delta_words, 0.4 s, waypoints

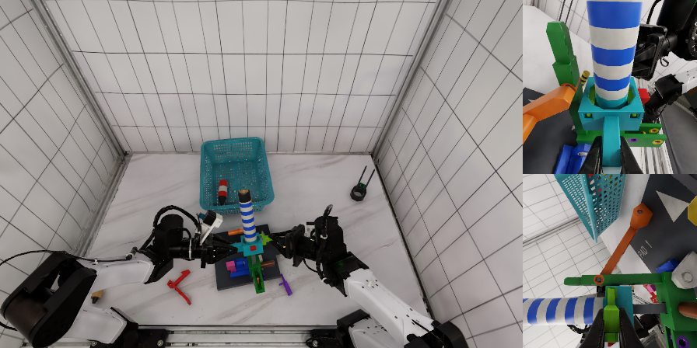R 37 723 366, -82 37 44, 11 85 -51, 11. L -81 737 340, 97 21 8, 18 -52 -83, 14. Camera 886, 0 76 65, 100 0 0

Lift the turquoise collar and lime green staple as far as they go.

R left 8 near 1 tipaway 1 tipleft 1 close 11 L right 1 down 1 near 1 tipaway 0 close 14
